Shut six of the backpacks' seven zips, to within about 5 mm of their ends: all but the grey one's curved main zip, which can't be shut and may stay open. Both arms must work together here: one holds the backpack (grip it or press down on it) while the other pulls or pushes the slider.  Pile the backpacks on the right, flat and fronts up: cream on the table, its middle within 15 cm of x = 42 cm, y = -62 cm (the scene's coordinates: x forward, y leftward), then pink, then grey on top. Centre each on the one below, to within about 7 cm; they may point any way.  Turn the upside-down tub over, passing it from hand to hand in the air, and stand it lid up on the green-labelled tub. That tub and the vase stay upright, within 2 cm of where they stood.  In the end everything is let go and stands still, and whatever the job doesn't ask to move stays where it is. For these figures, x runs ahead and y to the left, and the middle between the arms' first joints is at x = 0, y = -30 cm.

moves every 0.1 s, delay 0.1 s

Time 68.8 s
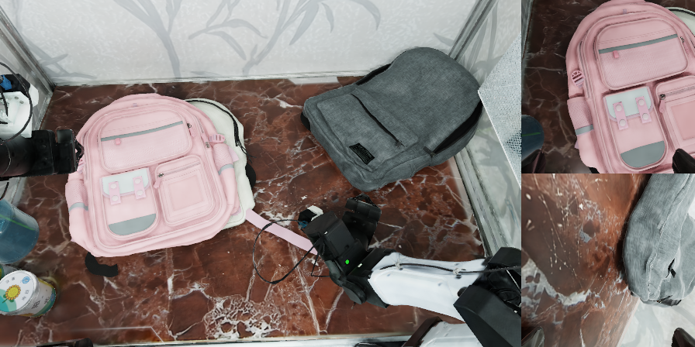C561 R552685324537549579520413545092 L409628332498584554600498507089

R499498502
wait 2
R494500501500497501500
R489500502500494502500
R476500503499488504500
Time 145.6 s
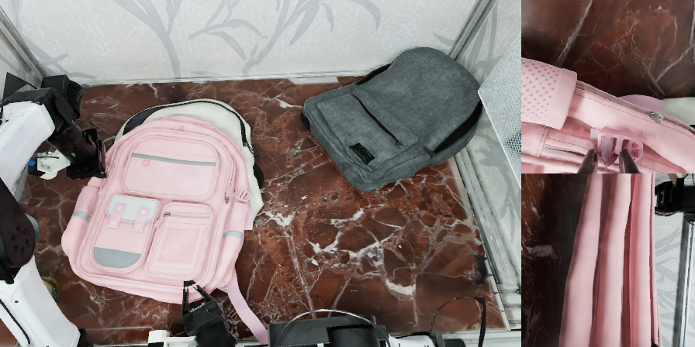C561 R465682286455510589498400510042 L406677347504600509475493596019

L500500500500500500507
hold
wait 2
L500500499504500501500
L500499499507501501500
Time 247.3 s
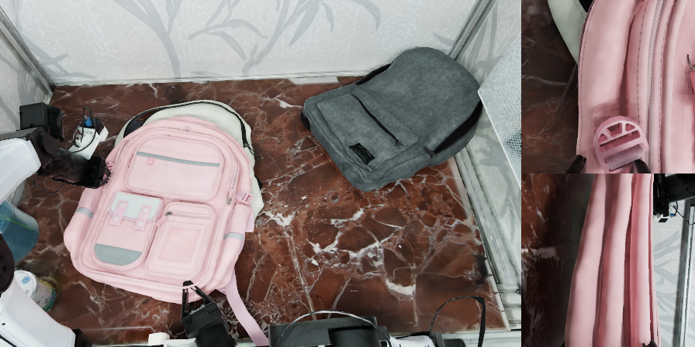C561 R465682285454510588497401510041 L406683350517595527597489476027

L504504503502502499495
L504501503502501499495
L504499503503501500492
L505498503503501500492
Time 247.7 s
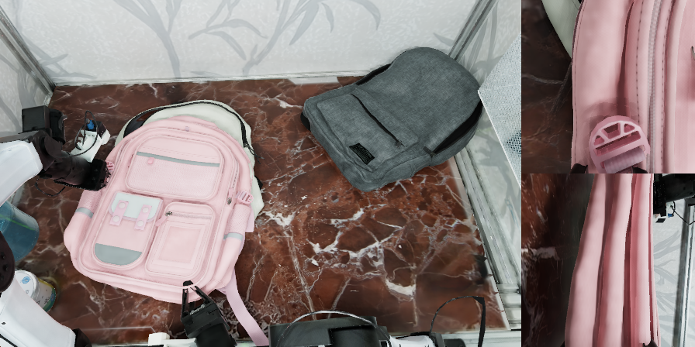C561 R465682285454510588497401510041 L406685349518595527596489476021

L505497503503501500493
L504494505503501500500
L503493506504501500493
L502493506504501500495
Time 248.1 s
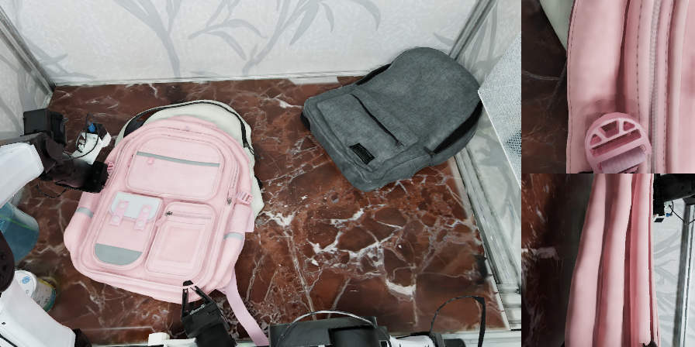C561 R465682285454510588497401510041 L406686348518595526596488476012

L502493506504501500495
L502493506504501500495
L501493506504501501495
L499494506504500502500
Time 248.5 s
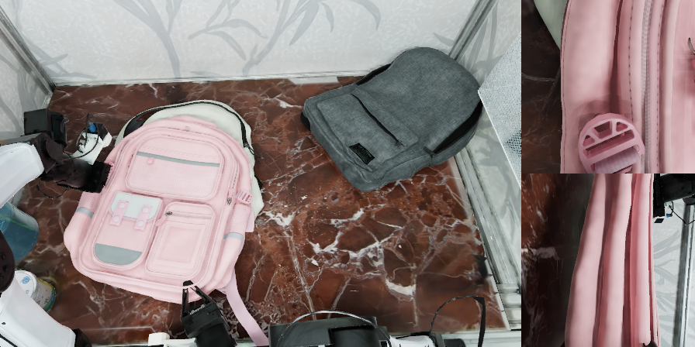C561 R465682285454510588497401510041 L407685348520595526596487475003

L499494506503500501500
L499494506503500501500
L499494506503500501506
L499494506503500501500
L499494506503500501500
L499494506503500501500
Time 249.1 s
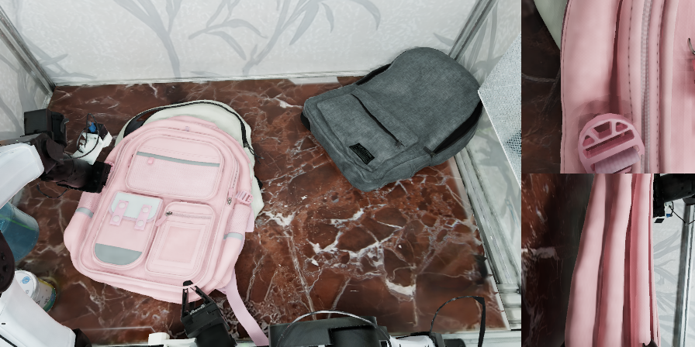C561 R465682285454510588498401510041 L407685348519595526596488475003

L499495505
L499495505
L498497503501500500506
L499502497
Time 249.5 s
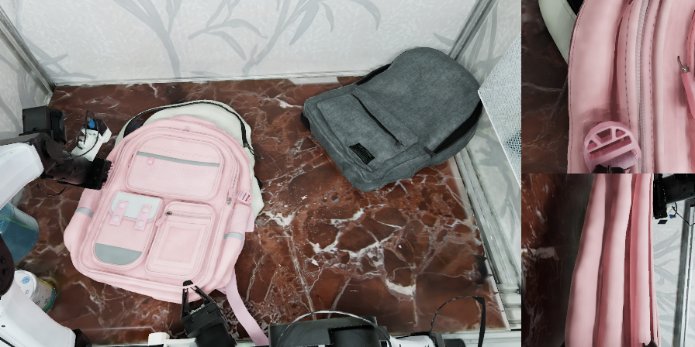C561 R465682285454510588498401510041 L407682352518593532596491474000

L500506492495500499500
L502508490495500499500
L502508491495500499500
L502507492495500499500
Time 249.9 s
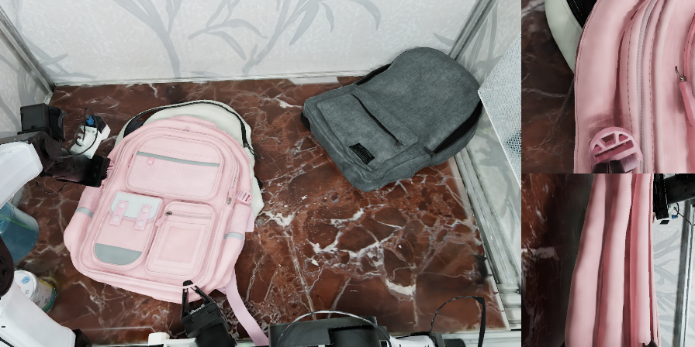C561 R465682285454510588498401510041 L407682352518593532596491474000

L501507493496500499500
L501506495497500499500
L501505497
L500505498
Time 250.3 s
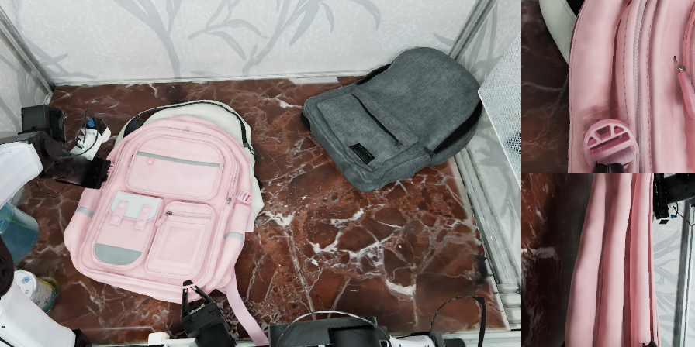C561 R465682285454510588498401510041 L407683350518594530596490474000

L500505499
L500504499
L500503499
hold
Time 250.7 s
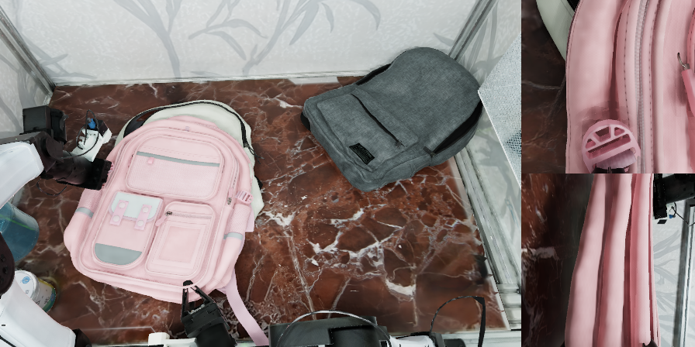C561 R465682285454510588498401510041 L407684350518594529596489474000

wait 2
L500494499500497500500
L499488499500494500500
L497487502499486501500
L495485506500479501500
L492484511501474503500
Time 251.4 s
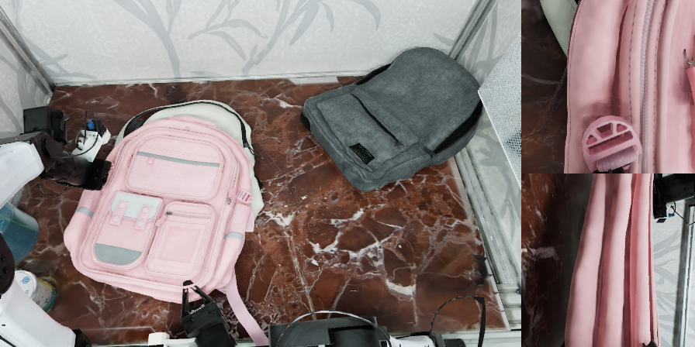C561 R465682285454510588498401510041 L406684349517595527598488483000

L491484515502472503500
L490484518503470504500
L489486519503469504500
L488489519503469504500
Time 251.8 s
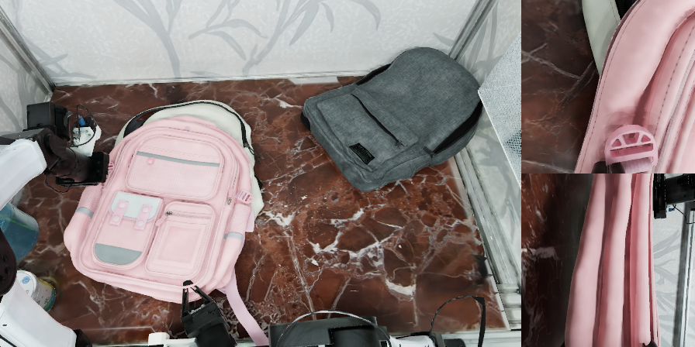C561 R465682285454510588498401510041 L404682351508595529599489508000

L488492519502469504500
L487495518502468504500
L487496516501468504500
L488501513500471504500
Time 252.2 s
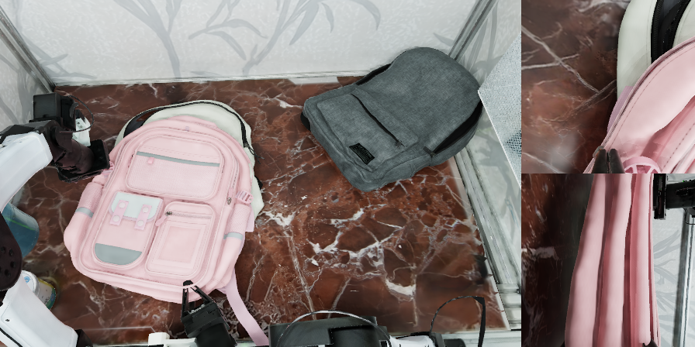C561 R465682285454510588498401510041 L402681356499595531594491534000

L488507510500473504500
L491510503500480504500
L495512496499487504500
L500508488499492504500
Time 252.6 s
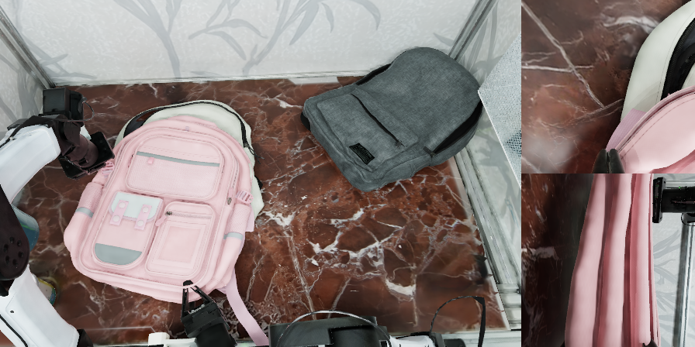C561 R465682285454510588498401510041 L400683359492595531586490550000

L504505484498495504500
L504502483498496503500
L504497483498497503500
L504494485499497503500
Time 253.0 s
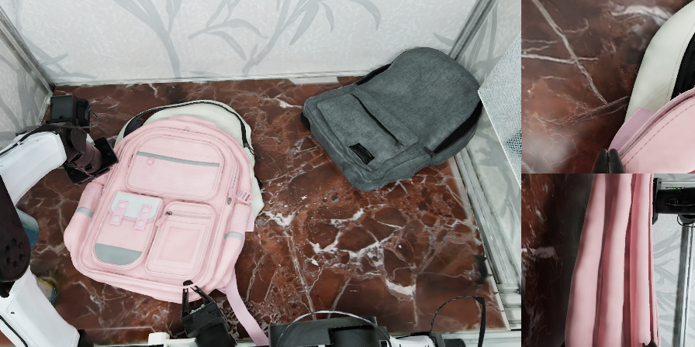C561 R465682285454510588498401510041 L402686356491595531585491552000

L505493485499498503500
L503493486499497503500
L503494485498497503500
L504494483497498502500
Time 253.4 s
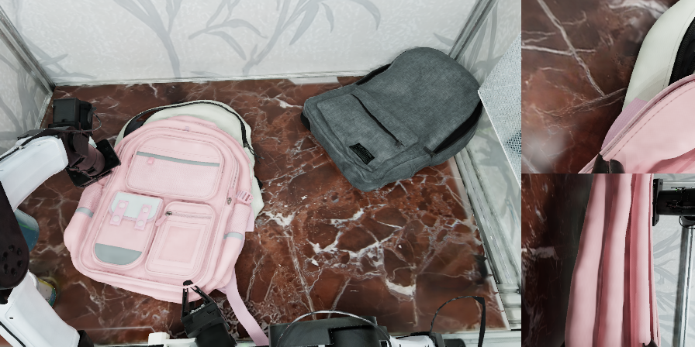C561 R465682285454510588498401510041 L403685355490594532584491553000

L504495483497498502500
L504496483497499502500
L504498484496499502500
L503499485496499502500
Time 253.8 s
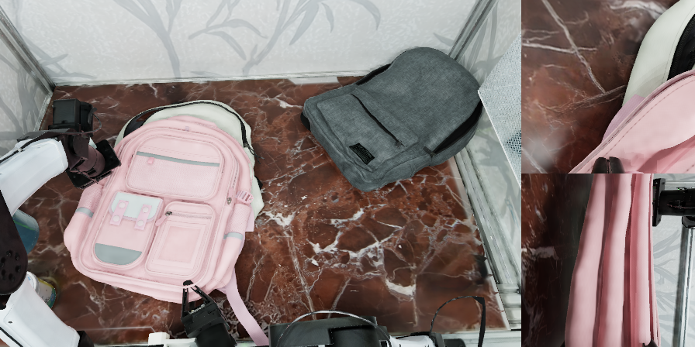C561 R465682285454510588498401510041 L403684355489594533584491553000

L503499486495499501500
L503499486495499501500
L503499486495499501500
L503499486496499501500
L502501487496499501500
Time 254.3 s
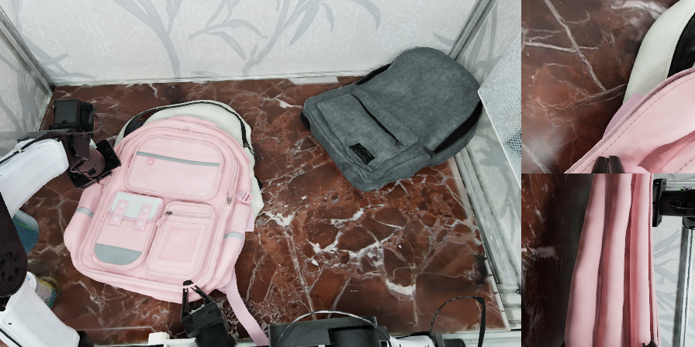C561 R465682285454510588498401510041 L404683354488594533584492554000

L502503489496500500500
L501505491496500500500
L500506492496500500500
L500506493496500500500
